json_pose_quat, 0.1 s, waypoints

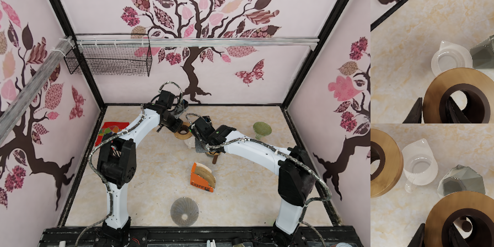R 348 -36 154, 55 1 -84, 6 -100 2, 30. L 461 90 152, 40 -37 -84, -70 -72 -1, 30. Camera -152 57 885, 65 0 -76, 0 -100 0
{"right": {"position": [0.348, -0.036, 0.154], "rotation": [0.003, 0.958, 0.032, 0.286], "gripper": 0.030}, "left": {"position": [0.461, 0.090, 0.152], "rotation": [0.102, 0.887, -0.363, 0.266], "gripper": 0.030}}

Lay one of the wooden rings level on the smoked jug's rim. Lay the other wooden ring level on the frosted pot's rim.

{"right": {"position": [0.396, -0.049, 0.144], "rotation": [-0.006, 0.957, 0.035, 0.287], "gripper": 0.025}, "left": {"position": [0.494, 0.049, 0.135], "rotation": [0.106, 0.890, -0.361, 0.258], "gripper": 0.025}}
